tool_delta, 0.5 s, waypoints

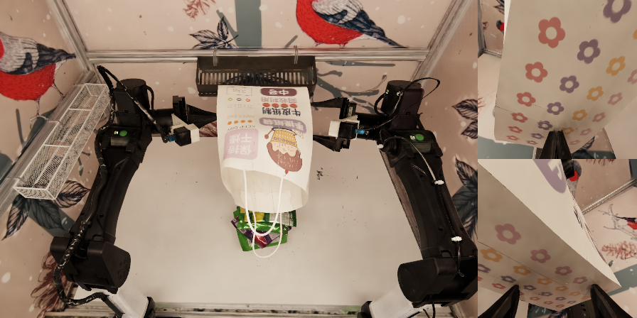R 163 450 488, -95 10 28, 8 -82 56, 72. L -75 449 510, 98 8 19, -1 94 -35, 3. Camera 909, -2 77 64, 100 2 0

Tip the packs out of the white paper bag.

R462465525514498551499 L473548534492506474501
